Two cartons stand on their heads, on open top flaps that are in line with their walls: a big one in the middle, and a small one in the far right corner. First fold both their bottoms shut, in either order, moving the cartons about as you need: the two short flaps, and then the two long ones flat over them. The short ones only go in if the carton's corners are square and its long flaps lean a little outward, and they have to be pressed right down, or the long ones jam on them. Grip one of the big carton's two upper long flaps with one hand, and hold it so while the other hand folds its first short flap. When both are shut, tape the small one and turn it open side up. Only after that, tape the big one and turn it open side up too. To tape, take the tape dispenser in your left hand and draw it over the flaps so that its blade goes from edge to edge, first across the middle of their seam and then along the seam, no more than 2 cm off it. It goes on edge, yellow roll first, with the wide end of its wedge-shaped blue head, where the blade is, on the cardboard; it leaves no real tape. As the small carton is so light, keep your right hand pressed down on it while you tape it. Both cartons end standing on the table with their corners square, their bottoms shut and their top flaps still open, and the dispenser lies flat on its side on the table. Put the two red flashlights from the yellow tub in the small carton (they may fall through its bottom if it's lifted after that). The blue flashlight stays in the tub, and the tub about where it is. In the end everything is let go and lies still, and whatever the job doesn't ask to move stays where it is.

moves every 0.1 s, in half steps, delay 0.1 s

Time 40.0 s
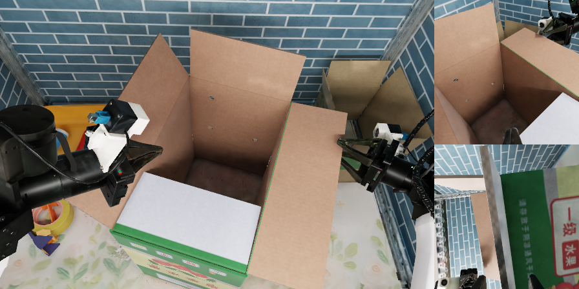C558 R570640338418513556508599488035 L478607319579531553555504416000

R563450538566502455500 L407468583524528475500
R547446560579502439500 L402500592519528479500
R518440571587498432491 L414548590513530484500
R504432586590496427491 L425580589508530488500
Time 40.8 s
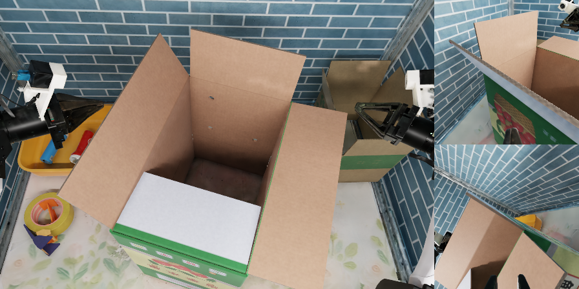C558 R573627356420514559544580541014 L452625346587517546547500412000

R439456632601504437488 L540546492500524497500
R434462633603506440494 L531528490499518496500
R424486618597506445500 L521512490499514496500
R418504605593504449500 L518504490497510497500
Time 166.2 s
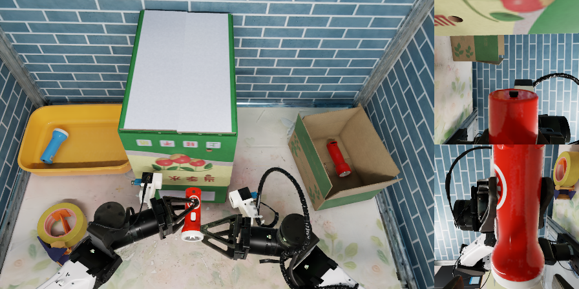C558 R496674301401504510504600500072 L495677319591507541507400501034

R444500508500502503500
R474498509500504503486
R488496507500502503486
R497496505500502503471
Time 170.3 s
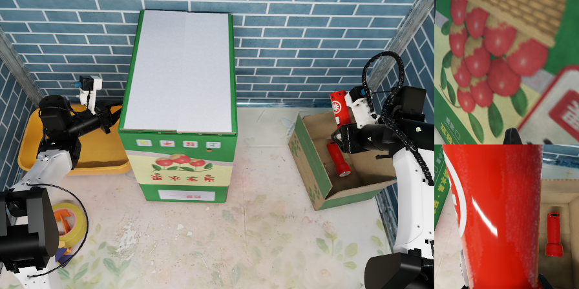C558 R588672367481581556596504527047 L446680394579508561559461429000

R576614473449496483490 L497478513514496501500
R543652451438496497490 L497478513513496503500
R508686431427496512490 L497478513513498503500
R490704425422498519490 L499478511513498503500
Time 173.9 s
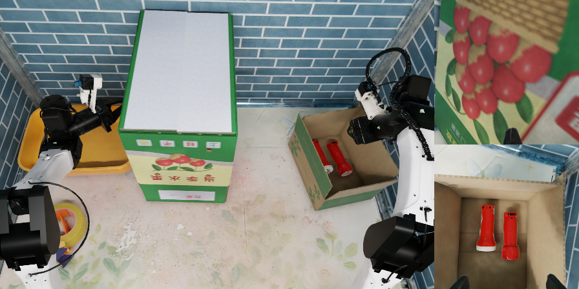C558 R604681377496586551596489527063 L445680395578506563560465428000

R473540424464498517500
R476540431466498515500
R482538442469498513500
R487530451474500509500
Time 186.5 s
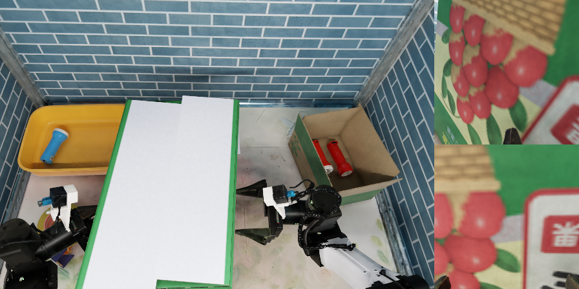C558 R517681317400500500500503600093 L448680319579505561558464427000

hold
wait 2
R499498514503504500500 L505498491500504500500
R498498528503508500500 L510496481500510500500
R496494542503512500500 L511492473503514500500
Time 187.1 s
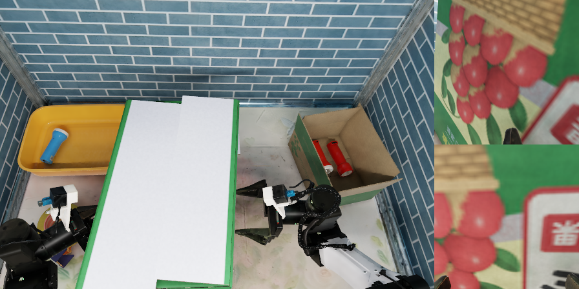C558 R517681317400501501501503600093 L448680318580505560558464427000

R497498555500516500500 L513490468504514502500
R497502547499514498500 L511492473504512502500
R497506537497510500500 L509494477504510502500
R489508517497504500500 L519500476500514500500
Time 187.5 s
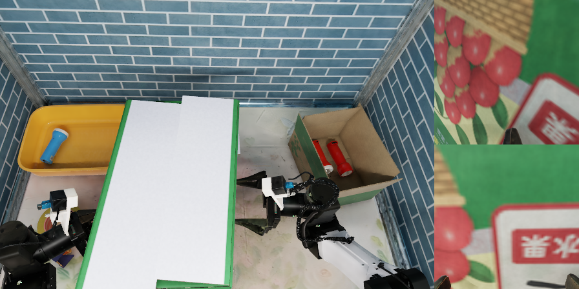C558 R516679323400500505505501600093 L450678315583504555553466423000

R481510505497500500500 L527504473499518498500
R475506498500498500500 L536504468499522498500
R471502493500496500500 L540506464500524497500
R468502490500494500500 L542508463502526499500
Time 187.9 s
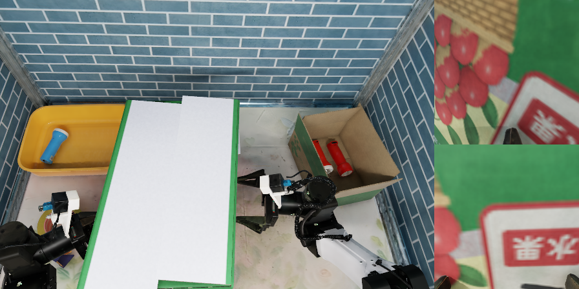C558 R516680324400501506506502600093 L451678313585504553551466421000

R464502485500490500500 L549506459504528499500
R464500475501484502500 L547508466502524499500
R463500466503478500500 L545510470502520499500
R464498463503476500500 L547510466500522497500
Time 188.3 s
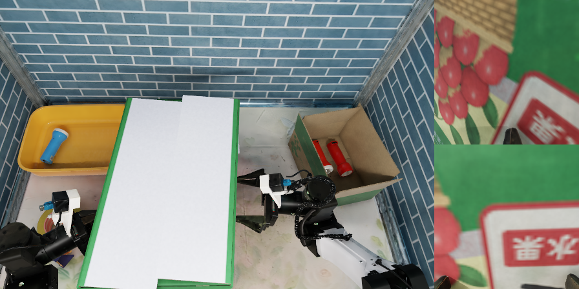C558 R515680325400501506506502600093 L451678316582504558555467424000

R464498463503476500500 L550510460500526497500
R465498464503478500500 L549510456499530498500
R467498467503482500500 L548510455499532498500
R479502468500486500500 L536510465500528500500
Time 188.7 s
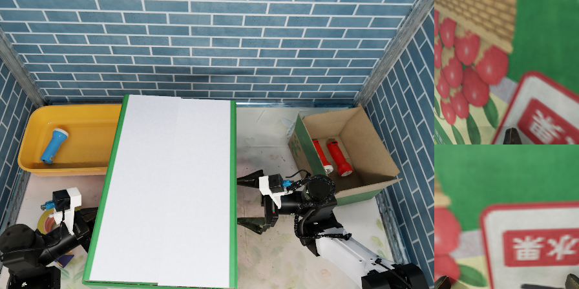C558 R515680323400501501501502600093 L451678317579504561559468426000

R491506468500492500500 L523510478500524500500
R501508467497494500500 L509508489498518501500
R510510468497498500500 L495502504498512501500
R515510474 L485504510498506501500
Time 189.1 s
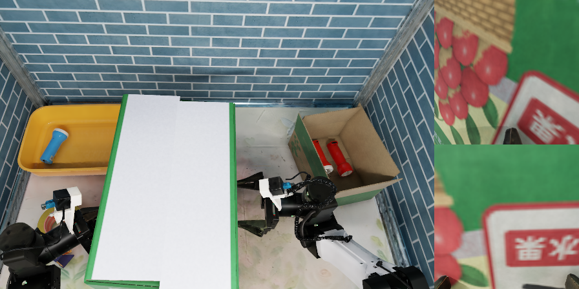C558 R515680321400501501501501600093 L451678317581504559557468424000

R521508482497502500500 L477510516494498500500
R518508487 L479510512496496501500
R515508490 L486506509
R508510491 L494504505
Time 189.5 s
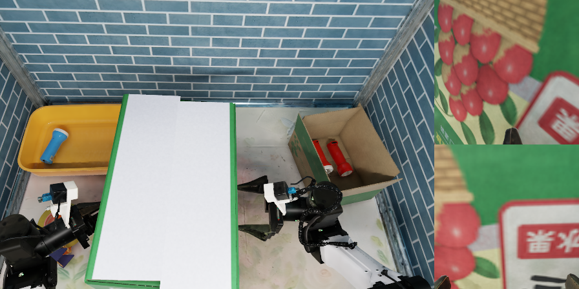C558 R518680319400500502502501600093 L448679320580505560557465426000

R505512491 L498506501
R504512489 L499506498
R502512490 L500504497
R502512490 L500504497
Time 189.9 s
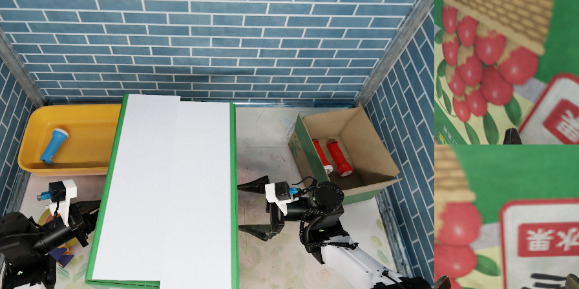C558 R518680319400501502502501600093 L447679321580505560557465426000

R502506493 L500504497
R502502496 L499504498
hold
hold
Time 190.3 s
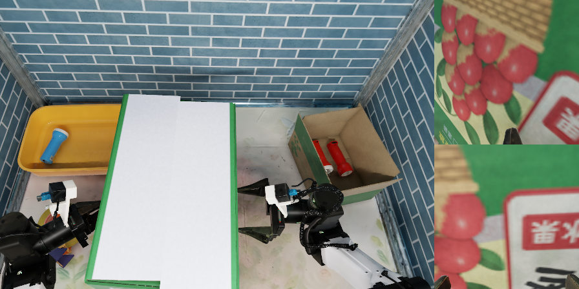C558 R518681318400501501502503600093 L447679320580506559557465426000

hold
hold
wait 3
R506500500489500499500 L492508509494492500500
R513500500480498498500 L483516520489488499500
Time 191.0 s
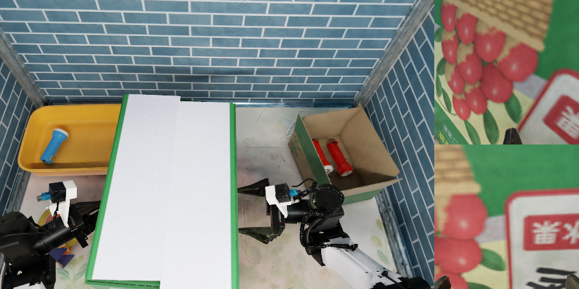C558 R518681318400501501501503600093 L447680320581506559557465426000

R518474521459500498488 L456534544470472499514
R520448543441502498488 L432550568456458500508
R515424571422504497477 L412564576444446505509
R511416582409508498483 L403576574437440511500
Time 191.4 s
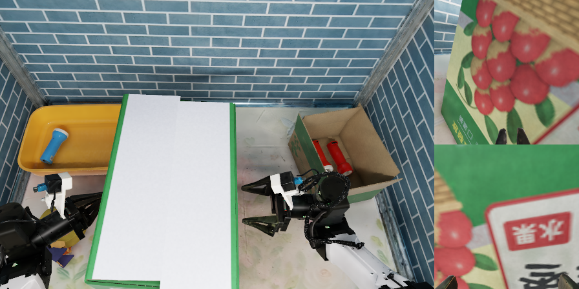C558 R521676322400501503503519598078 L441682327573513567565456438009

R505422584399510498475 L398586556432440518510
R502432587392514496483 L397592542430442522508
R499434587391516497474 L396600516425448526512
R500428584391518497483 L399602498422452529508
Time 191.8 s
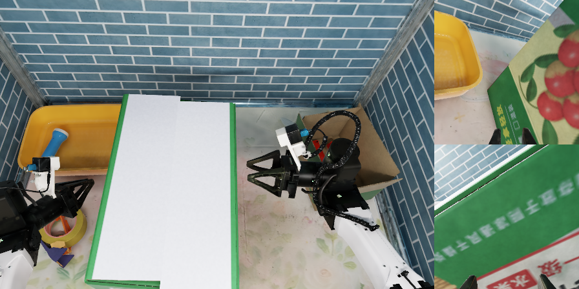C558 R523659335400503506507553584046 L426691338551539576581448473020

R495428578392518499474 L402598473419458531511
R489428574394516498483 L407594455418462532507
R474442569398516497481 L409586432416468534511
R462454563400514495490 L415580417413474533507
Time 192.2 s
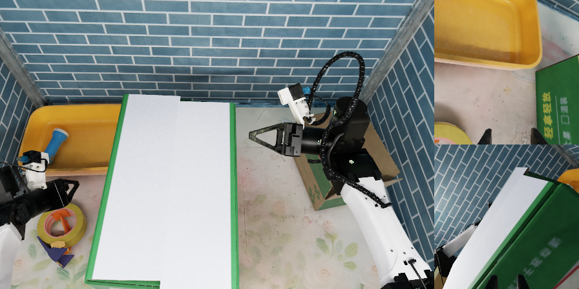C558 R522640349401507513512586549010 L410702338526573563590458511036

R443482556408512493490 L419564401412480535509
R430502553415510493500 L423552390410486533506
R434522542431506492500 L426536390416490534500
R443528532447504492500 L427524397420494533500
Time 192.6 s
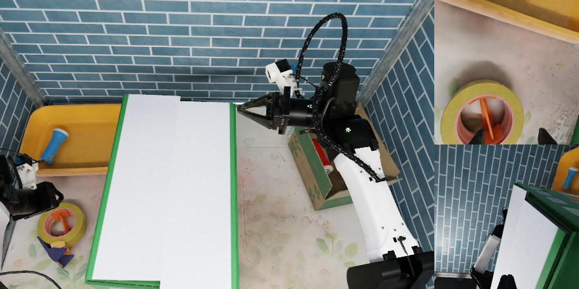C558 R514634356401512512514597518000 L399708331510592537593478530044

R466526518464502494500 L438520419437496527500
R481516508479500497500 L444522440451498523500
R490510503490500498500 L466532453465498514500
R490506503 L482538463475500508500
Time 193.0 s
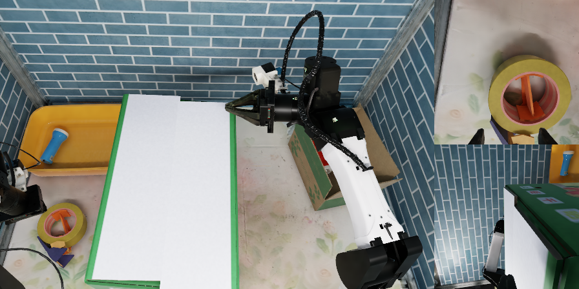C558 R509636358402516510516599500000 L389711323498599511594498535044

R491504505 L494530471483500504500
R491504505 L498524476487500503500
R491504505 L499520477488498502500
R493506504 L500520479488498502500
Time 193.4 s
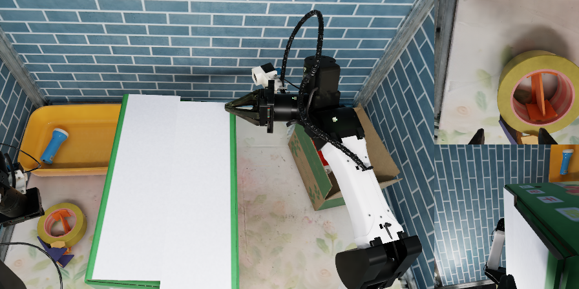C558 R509636358402516510516599499000 L388712322497600509594500534044

R495504504 L500518479488498502500
L500518479488498502500
L500516482490498501500
L501510486493498501500
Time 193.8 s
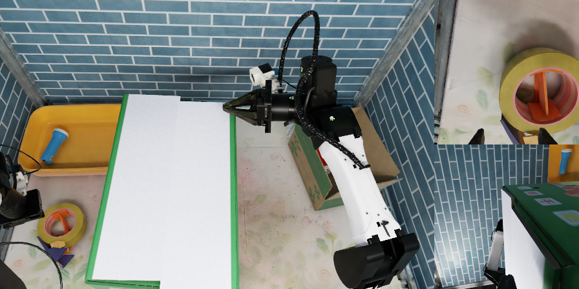C558 R508637358402517510517599498000 L388714320496600506594502535044

L501506492
L502500496
hold
hold
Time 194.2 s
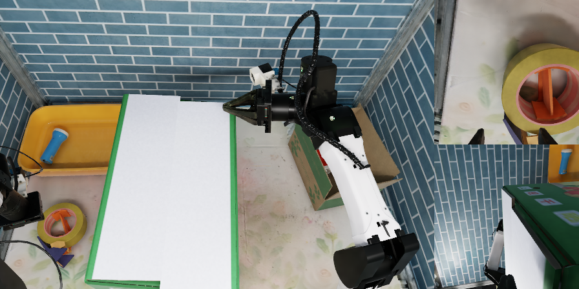C558 R508637358402517510517599498000 L387714320495600504594503535044

hold
L498506507503502500500
L493514514505504503500
L492538515505508503500
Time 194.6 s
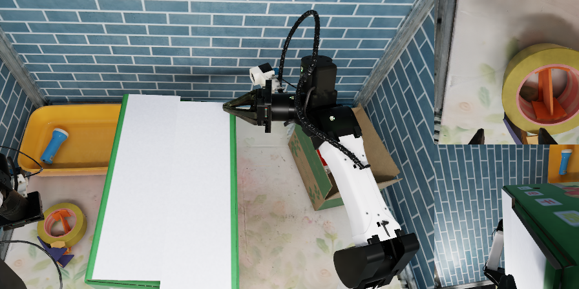C558 R508637358402517510517599499000 L387715320495600504594503535044

L490556516504512505500
L490570513503512503500
L490572513503512503500
L492562512503510503500
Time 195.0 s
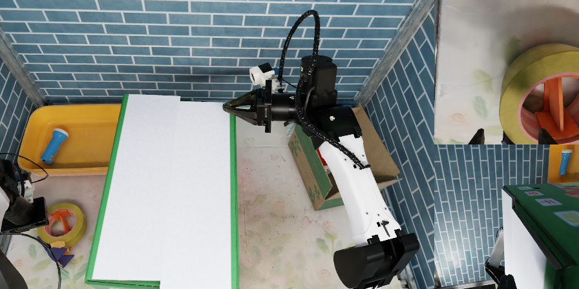C558 R508637358402517510517599499000 L388724319496600502595503532044

L492552512503508503500
L492534509503506503500
L495524507501506502500
L495512507
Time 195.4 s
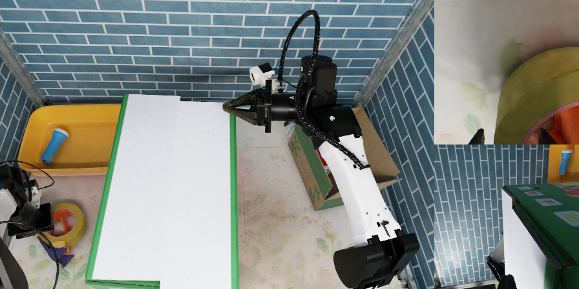C558 R508637358402517510517599499000 L388733318496600501595504530045

L495506507
L497504505
L498502504
L498502504
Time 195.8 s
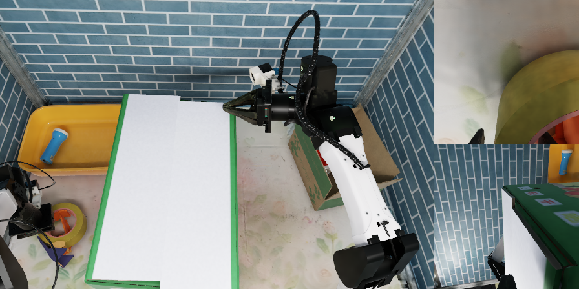C558 R508637358402517510517599499000 L387733319496600501595504530045

L498502504
L497502503
hold
hold
L500502500500500500460
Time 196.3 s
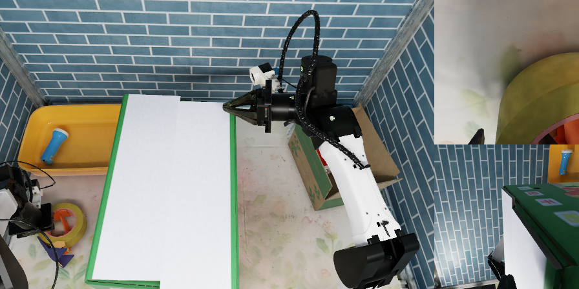C558 R508637358402517510517599499000 L387733319496600502596504528045

L500500500500500500460
L502500499500498500476
L499500498500498500477
L499500498500498500477
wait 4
L502478493
L504454489496500498490
L505426491
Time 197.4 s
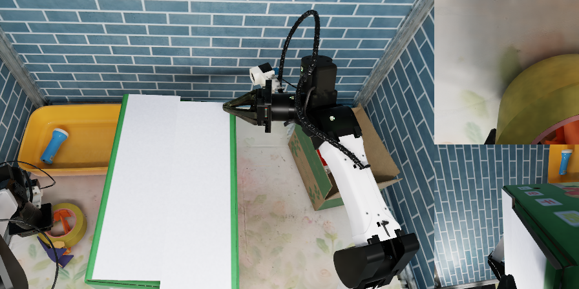C558 R508637358402517510517599499000 L387733319496600501596504528024

L505398493500500500490
L510368518516504507490
L516348531529510512490
L528332537538514518490
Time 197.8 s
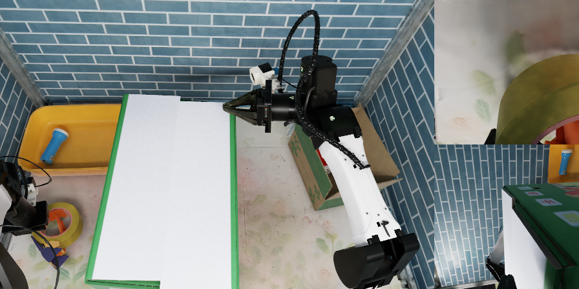C558 R508637358402517510517599499000 L387724318494600499596506528024

L538324539545518520490
L544320534550522523490
L544316528555522525490
L543312524557522528490
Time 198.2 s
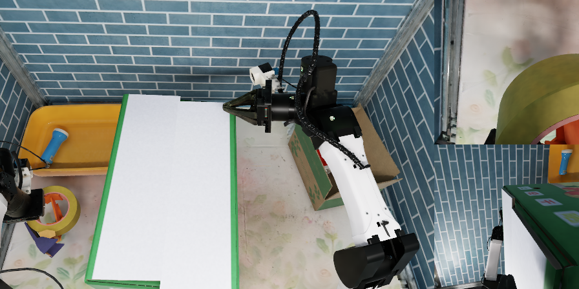C558 R508637358402517510517599499000 L392700322484597520597512520024

L541310523560522528490
L536304525564522530490
L535300526567522530490
L534290529572522533490
